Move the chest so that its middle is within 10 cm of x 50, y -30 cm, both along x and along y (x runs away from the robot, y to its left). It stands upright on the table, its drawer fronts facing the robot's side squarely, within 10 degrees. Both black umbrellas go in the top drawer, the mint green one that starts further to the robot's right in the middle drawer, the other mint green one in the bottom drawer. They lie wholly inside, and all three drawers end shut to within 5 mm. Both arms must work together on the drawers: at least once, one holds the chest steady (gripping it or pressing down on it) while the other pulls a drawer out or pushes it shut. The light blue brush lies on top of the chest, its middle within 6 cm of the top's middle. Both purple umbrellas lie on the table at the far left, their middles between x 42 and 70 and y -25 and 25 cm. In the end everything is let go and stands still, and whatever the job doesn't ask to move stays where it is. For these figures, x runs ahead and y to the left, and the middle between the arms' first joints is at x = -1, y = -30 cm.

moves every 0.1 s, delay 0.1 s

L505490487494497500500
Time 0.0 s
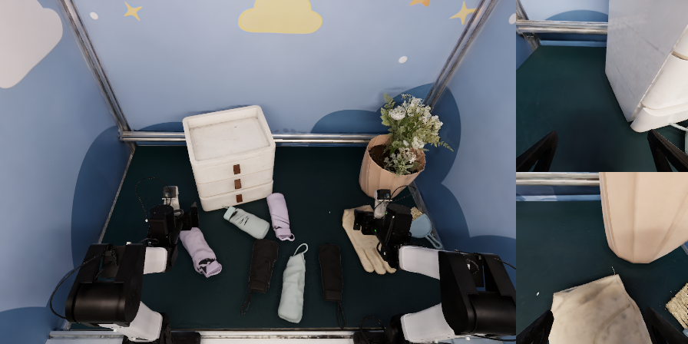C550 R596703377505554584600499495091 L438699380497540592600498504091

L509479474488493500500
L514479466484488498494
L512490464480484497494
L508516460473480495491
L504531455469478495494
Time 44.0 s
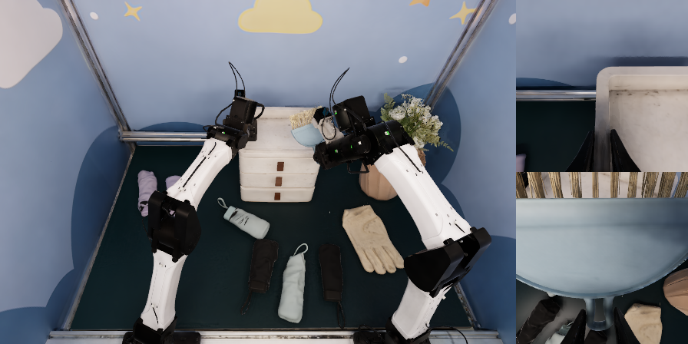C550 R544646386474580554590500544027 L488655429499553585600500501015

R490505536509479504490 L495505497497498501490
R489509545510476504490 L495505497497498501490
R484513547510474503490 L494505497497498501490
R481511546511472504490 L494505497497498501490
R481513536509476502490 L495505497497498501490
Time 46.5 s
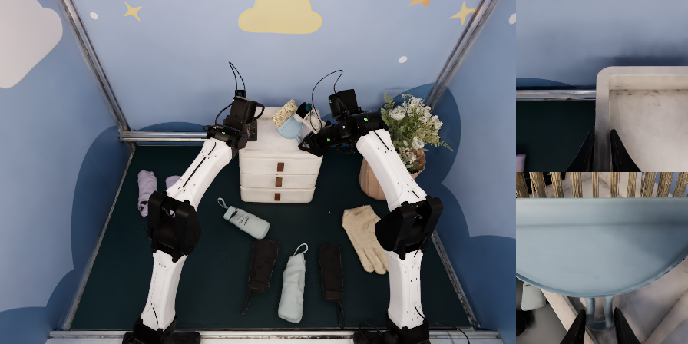C550 R536657410450574545565498576027 L488655429500553585600500500015

R500512499498501497514 L494505498498497501490
R500511499498501497512 L493505498498497501490
R500511499498500498506 L493505498498497501490
R500509499 L494505498498497501490
R500509499 L493505498498497501490
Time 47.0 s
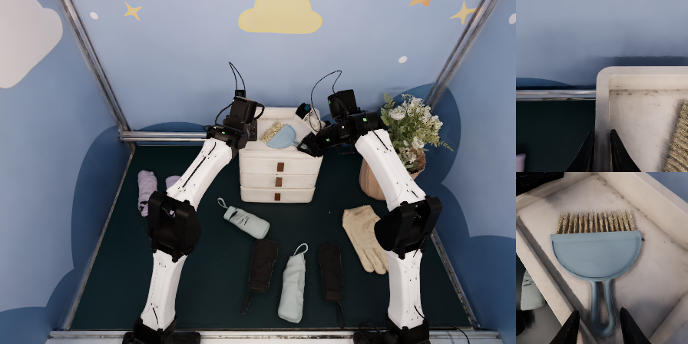C550 R536658410450574545565497576040 L488655429500553585600500500015

R501509499498500498500 L493505499498497501490
R501509498497500498500 L493505498498497501490
R500509498497500498500 L493505498498497501490
R500502498499500501500 L493505498498497501490
R500496498501500503500 L493505498498497501490
R501482496505500507500 L493505498498497501490
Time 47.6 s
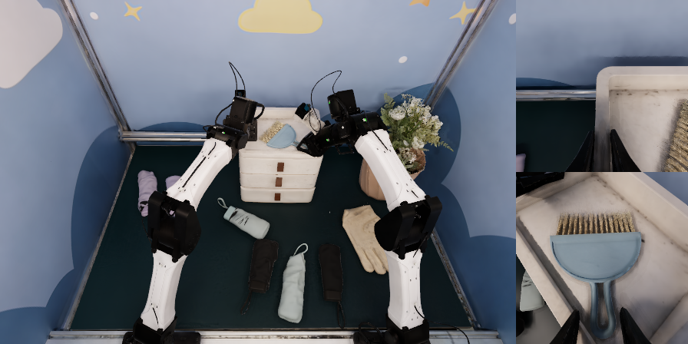C550 R536658410450574546565497576039 L488655429500553585600500500015

R503468495508500511500 L493505498498497501490
R502461486509504512500 L493505499498497501490
R501455477510508513500 L493505498498497501490
R499453469512512512500 L494505499498497501490
R494451467514516510500 L494505499498497501490
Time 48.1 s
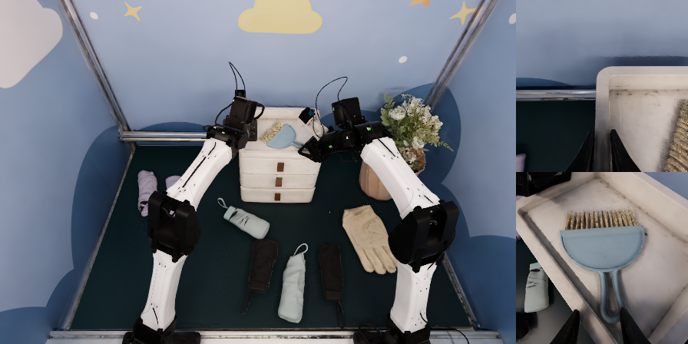C550 R536658404449570549568498574039 L488655429500553585600500500015

R490451468517518509505 L494504499498497501490
R491453472518521509505 L493505499498497501490
R494463479519524511500 L493504499498497501490
R496472484519526512500 L493504499498497501490
R495483494520525513500 L493504499498497501490
